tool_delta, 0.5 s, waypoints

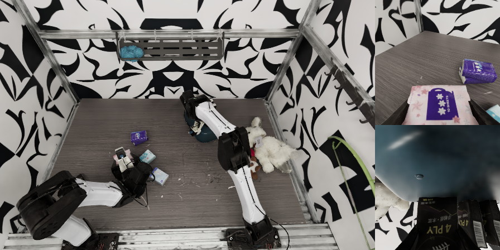R 142 769 638, 56 70 44, -62 0 78, 37. L -260 790 418, -47 26 84, 87 0 49, 64. Camera 879, 2 79 61, 100 -2 0

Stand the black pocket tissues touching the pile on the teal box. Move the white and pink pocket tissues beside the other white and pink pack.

R493496493500500500494 L501500500500502500494
